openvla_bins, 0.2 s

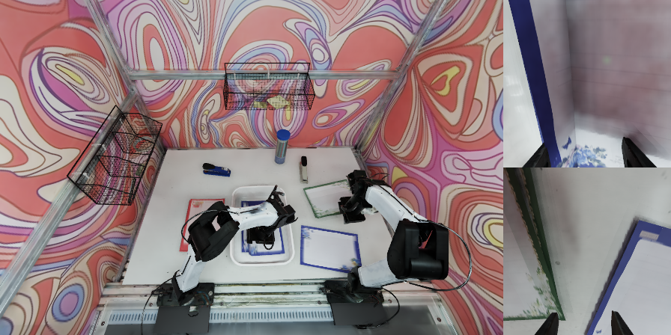R 388 208 863, 0 59 81, 9 81 -59, 44. L 13 304 855, -30 61 73, 95 15 27, 56. Camera 882, 0 -64 -77

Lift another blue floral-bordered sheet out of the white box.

114 117 119 136 124 122 124 129 128 128 128 124 131 143
